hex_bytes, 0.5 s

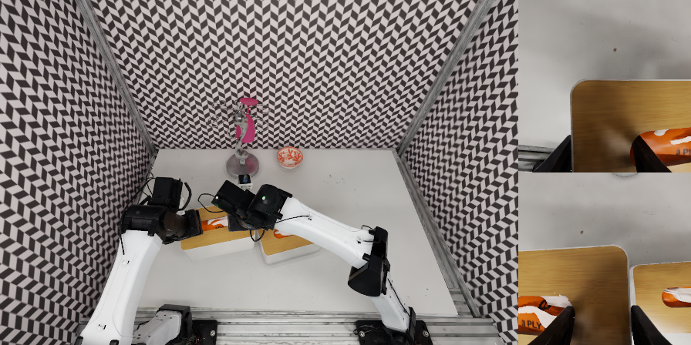R -54 675 381, -20 87 45, 97 13 18, 54. L -211 682 351, 7 92 38, 96 -16 22, 55. Camera 890, -1 77 63, 100 1 0

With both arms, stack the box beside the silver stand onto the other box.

808ABB78180A8047D97A279BABD8578137FF7F1779
